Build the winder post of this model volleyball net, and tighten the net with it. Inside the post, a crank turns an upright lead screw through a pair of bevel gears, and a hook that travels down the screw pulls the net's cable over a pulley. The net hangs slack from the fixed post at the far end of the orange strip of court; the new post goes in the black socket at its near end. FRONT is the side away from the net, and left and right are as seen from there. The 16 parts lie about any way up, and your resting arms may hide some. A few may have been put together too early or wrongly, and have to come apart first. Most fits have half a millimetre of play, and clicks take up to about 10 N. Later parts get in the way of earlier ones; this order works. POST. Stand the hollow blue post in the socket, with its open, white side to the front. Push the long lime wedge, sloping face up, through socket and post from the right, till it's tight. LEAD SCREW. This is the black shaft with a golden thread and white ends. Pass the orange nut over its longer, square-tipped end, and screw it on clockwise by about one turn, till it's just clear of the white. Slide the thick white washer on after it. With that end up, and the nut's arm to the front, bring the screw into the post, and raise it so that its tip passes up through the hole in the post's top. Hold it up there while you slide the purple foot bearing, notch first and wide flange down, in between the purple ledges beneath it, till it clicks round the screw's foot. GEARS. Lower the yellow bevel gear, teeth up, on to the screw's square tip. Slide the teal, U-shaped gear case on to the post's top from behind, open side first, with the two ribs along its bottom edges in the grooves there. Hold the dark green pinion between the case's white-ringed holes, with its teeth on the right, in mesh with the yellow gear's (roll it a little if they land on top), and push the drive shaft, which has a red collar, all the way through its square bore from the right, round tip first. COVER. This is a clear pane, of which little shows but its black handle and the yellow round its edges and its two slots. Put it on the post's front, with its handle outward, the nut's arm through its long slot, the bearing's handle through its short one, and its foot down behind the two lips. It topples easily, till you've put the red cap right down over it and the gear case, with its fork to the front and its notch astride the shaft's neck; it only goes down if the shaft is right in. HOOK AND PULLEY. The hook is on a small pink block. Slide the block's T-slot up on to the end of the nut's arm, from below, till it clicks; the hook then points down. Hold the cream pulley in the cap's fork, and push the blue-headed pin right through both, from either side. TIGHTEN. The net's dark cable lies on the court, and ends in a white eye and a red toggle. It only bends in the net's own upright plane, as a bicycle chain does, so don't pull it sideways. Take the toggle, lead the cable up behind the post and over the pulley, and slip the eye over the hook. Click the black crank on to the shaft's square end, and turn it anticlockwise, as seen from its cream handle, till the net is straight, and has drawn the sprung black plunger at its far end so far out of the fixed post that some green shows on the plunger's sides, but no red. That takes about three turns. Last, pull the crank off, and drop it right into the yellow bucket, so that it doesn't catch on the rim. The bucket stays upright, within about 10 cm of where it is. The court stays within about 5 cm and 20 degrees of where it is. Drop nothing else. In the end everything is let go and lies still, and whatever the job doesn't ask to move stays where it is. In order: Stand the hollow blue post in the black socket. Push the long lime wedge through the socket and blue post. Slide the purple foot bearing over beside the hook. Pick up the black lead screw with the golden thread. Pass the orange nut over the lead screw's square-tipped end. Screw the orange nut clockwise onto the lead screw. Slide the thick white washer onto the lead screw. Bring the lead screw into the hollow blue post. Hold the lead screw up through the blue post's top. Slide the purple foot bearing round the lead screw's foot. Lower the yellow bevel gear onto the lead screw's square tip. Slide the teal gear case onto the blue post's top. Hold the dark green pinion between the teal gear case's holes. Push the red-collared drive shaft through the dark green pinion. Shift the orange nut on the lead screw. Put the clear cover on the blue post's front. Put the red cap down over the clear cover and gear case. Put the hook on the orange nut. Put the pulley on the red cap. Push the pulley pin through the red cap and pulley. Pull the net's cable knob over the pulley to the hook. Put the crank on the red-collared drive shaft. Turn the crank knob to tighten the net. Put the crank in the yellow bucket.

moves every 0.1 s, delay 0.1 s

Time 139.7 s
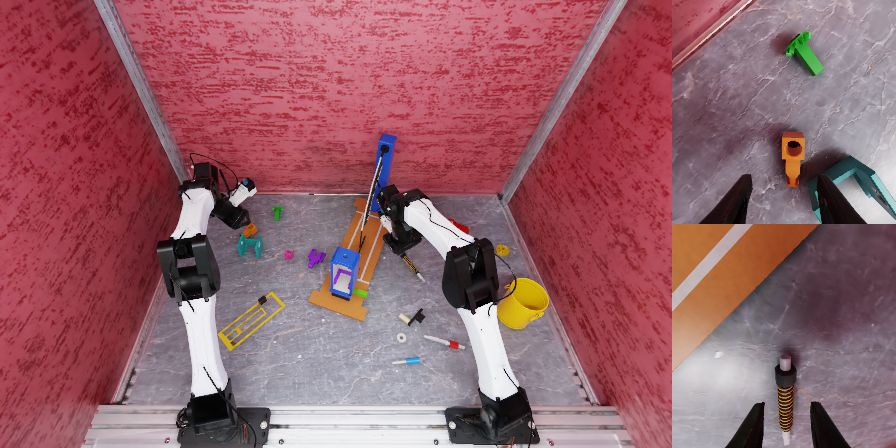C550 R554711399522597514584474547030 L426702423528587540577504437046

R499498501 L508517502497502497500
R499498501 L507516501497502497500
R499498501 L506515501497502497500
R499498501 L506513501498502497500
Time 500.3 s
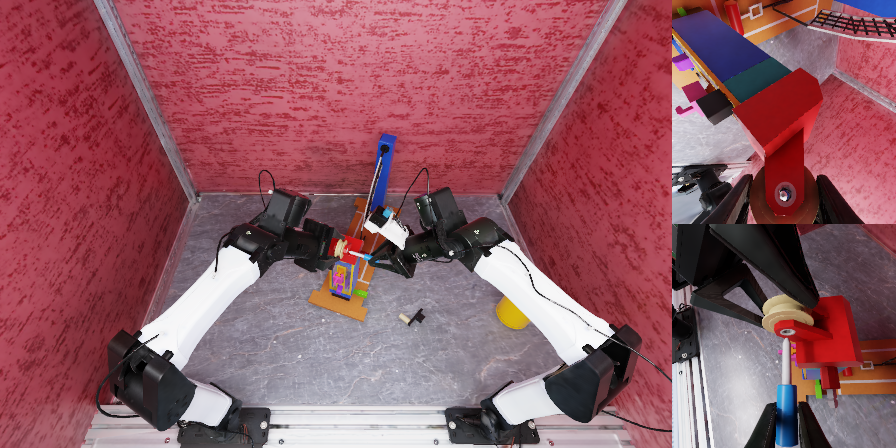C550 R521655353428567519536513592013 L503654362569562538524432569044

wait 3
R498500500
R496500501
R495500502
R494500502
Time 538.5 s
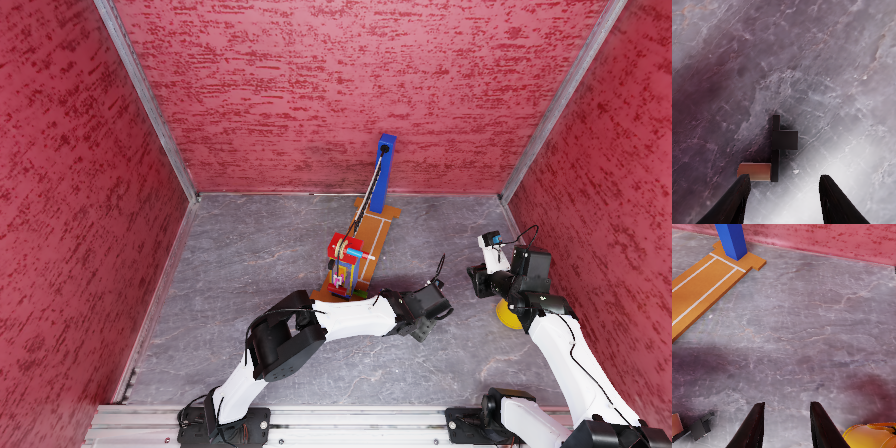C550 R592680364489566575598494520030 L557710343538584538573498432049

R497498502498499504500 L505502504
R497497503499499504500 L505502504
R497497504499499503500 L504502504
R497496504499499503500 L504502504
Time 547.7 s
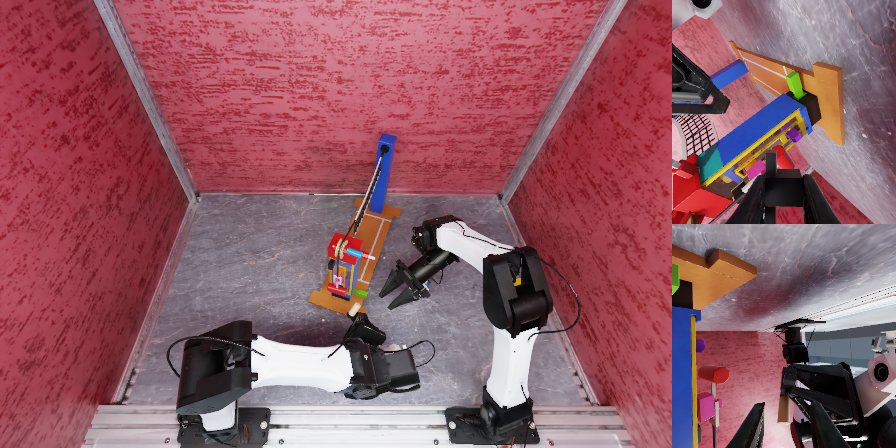C550 R531689344425545452551494414030 L515690333499549587451576457024

R487498484481506503500
R489500486485504501500 L500502500
R490501485486503500500 L500502500
R490501484488502500500 L500502500
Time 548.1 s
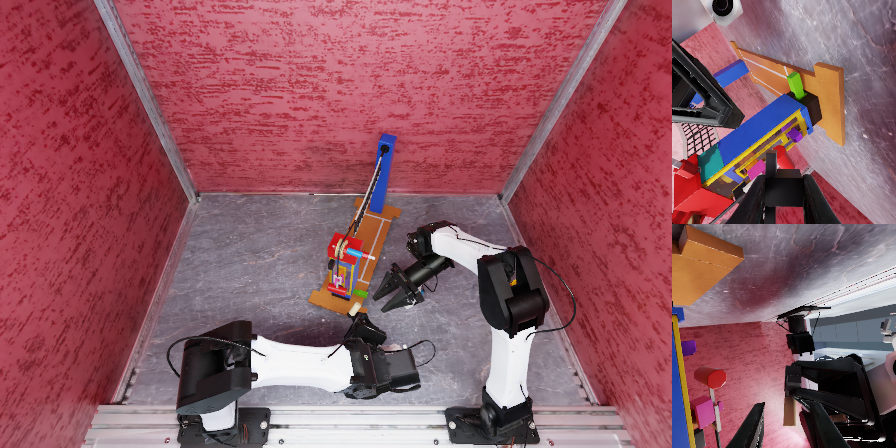C550 R527690342421539452548488413030 L515690333499549587452576457024

R491501483488502500500 L499502500
R493500484489502500500 L499503500
R495497486490502500500 L499503500
R497495488491502500500 L499503500
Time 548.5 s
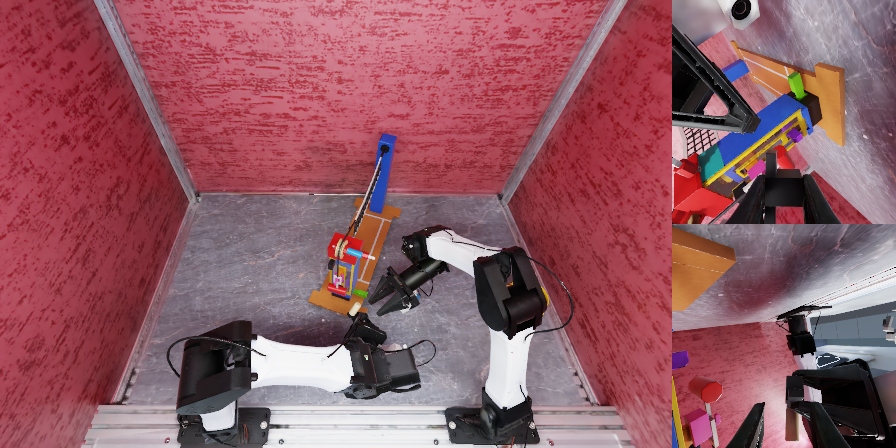C550 R525692341421538451547486413030 L515690333499549587452576456024

R499494488491501500500 L499503500
R499494487491501500500 L499502500
R500493486491501500500 L499503500
R500494487491501500500 L499503500
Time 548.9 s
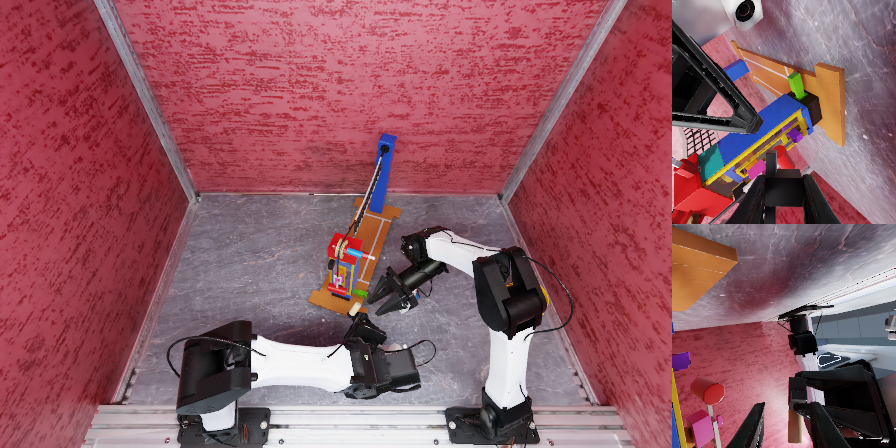C550 R524692341421537451547485413030 L515690333499549587452576456024

R500493490493500500500 L499502500
R501493494496500500500
R501495497
R501497499
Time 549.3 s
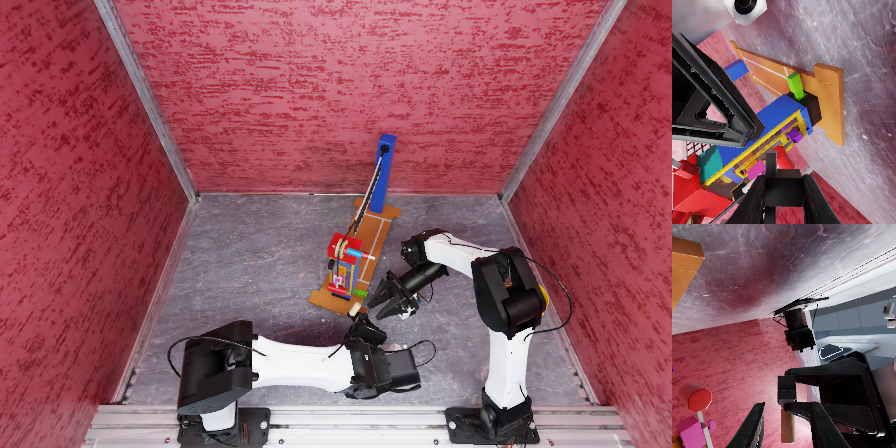C550 R524691338420533449546479414030 L515690333499549587452576456024

hold
hold
hold
hold
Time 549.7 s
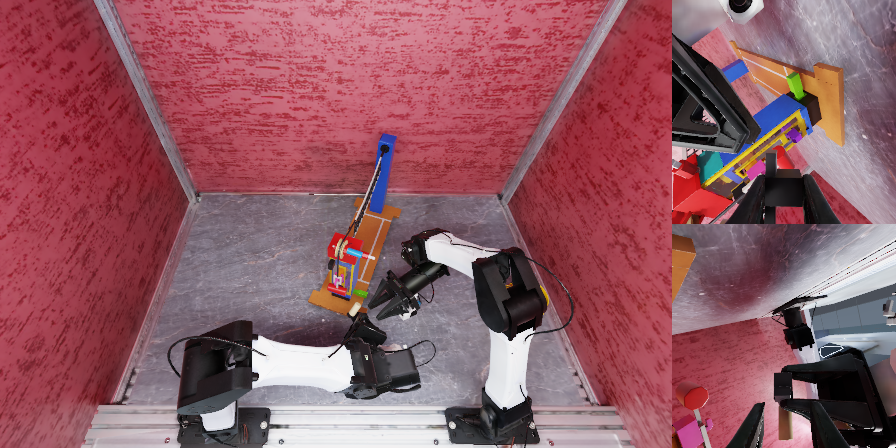C550 R524690338421533449546478414030 L515690333499549587452576456024

R497500501502500500500
R493500500503500501500
R491500499503500501500
R489502498503500501500
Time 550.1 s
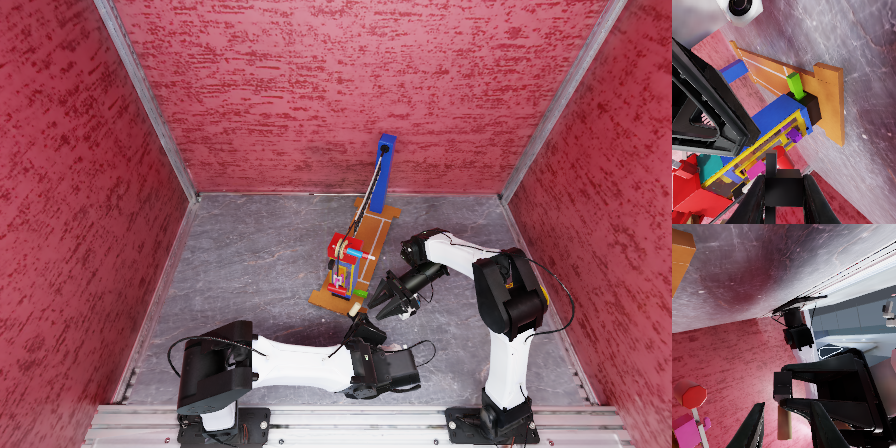C550 R523690337421533449547479414030 L515690333499549587452576456024

R490505498
R490507498
R492506500
R492506501
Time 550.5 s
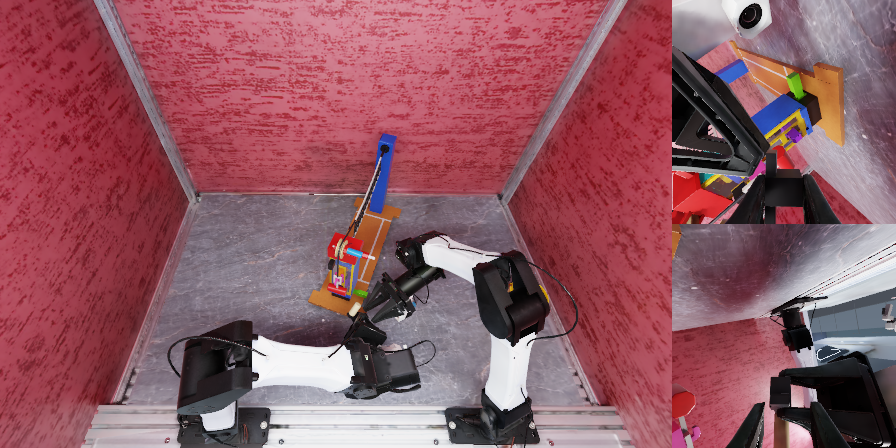C550 R521690335421534449548480414030 L515690333499549587452576456024

R492505501
R493505500
R495504501
R496503503
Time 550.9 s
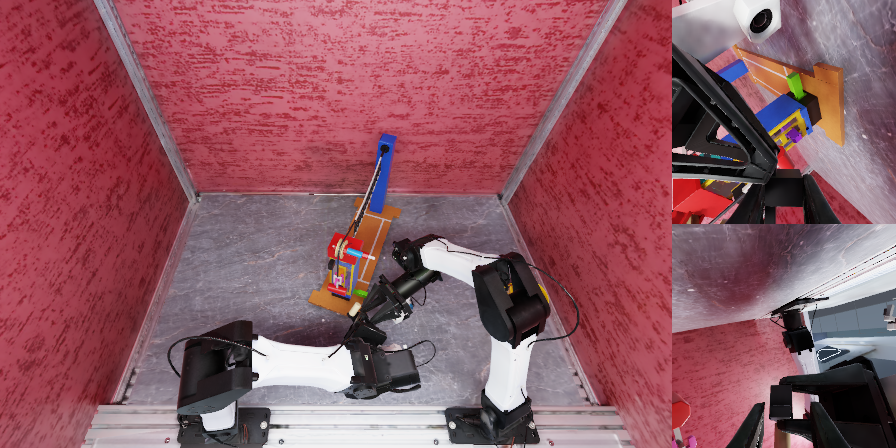C550 R519691335421534449547480414030 L515690333499549587452576456024

R497503503
R498502503
R498502502
R498502501
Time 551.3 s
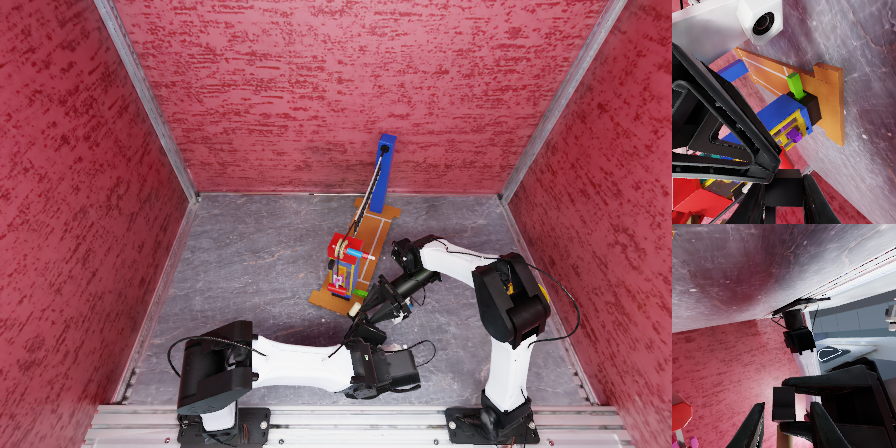C550 R519691335421534450547481414030 L515690333499549587452576456024

R499501501
hold
hold
R500500500501500500470
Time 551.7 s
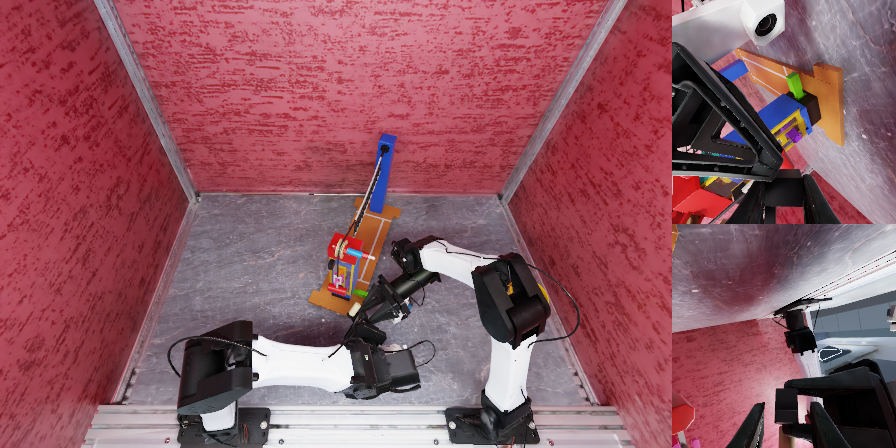C550 R518692335420534450546481413030 L515691333499549587452576456024

R500500500500499500470
R500500500500499500488
R500500500500500500487
R500500500500500500487
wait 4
L500500500499500500514
L500500500500500500512
